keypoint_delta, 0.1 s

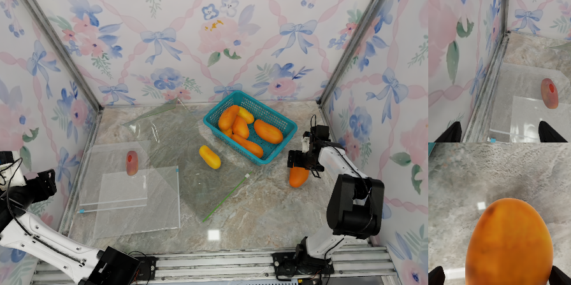R 352 860 457, 0 95 32, 99 5 -13, 90. L -504 600 281, -23 54 81, 96 -1 28, 74. Camera 918, -1 84 55, 100 1 0

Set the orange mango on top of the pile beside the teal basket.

R501516497498505487498505487 L500500500504500501496500499
